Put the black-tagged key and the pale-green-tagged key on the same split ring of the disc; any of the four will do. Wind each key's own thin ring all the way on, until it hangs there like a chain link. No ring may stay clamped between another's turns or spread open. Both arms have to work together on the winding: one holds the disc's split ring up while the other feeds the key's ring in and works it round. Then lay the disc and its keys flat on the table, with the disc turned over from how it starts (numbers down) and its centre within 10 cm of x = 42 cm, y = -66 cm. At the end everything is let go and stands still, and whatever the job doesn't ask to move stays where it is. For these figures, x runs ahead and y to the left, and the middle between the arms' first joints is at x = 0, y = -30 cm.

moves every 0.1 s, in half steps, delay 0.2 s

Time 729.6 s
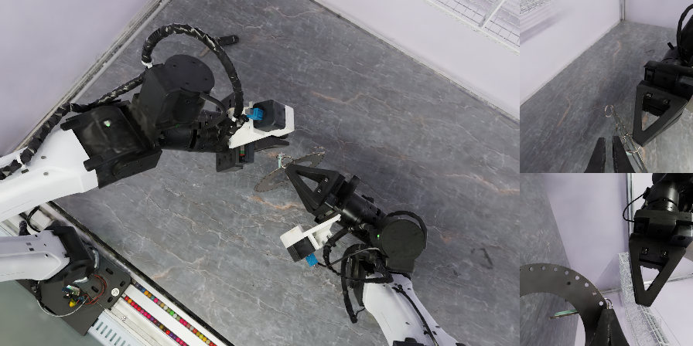C574 R513651293418488556517402505001 L510639301587549509503514401006

L462564476480502534500
L463562473481502531500
L464558474481500529500
L468550476482500526500
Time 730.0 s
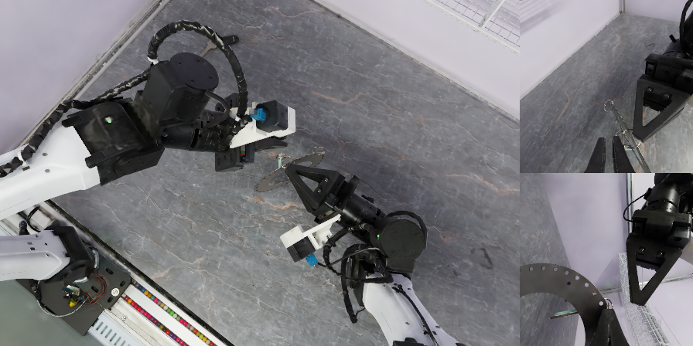C574 R513651293418488556517402505001 L510641301584553509502513401006

L472544478484500522500
L477536482486500518500
L482526486489500513500
L486520488491500509500
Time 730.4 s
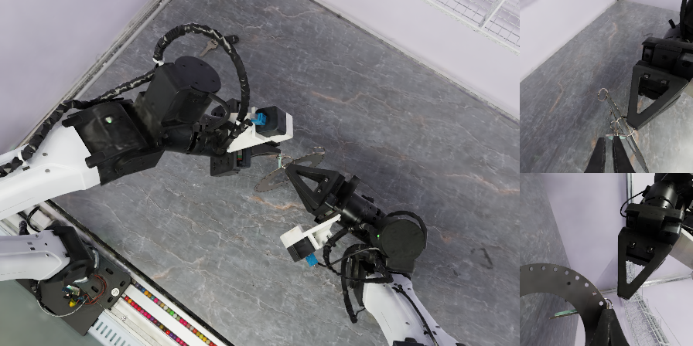C574 R513651293418488556517402505001 L507645299581559506501509400006

L491514491495500506500
L495508494
L498504497
hold
